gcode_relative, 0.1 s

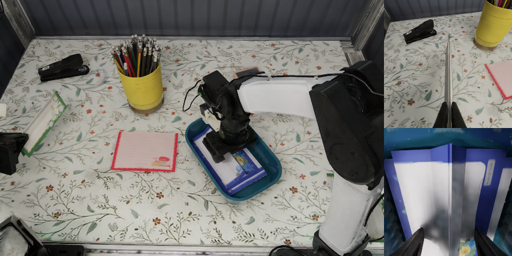R 267 -111 31, 5 3 -100, 53 -85 0, 63. L 234 359 143, 83 -23 -50, -26 -97 1, 4. Camera -129 -41 704, 57 3 -82, 2 -100 -2

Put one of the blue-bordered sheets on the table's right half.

T1 G91 G1 X-6.4 Y-4.2 Z-1.4 A-0.9 B1.5 C0.0 S45.3
T2 G91 G1 X0.0 Y0.0 Z0.0 A0.0 B0.0 C0.0 S0.0
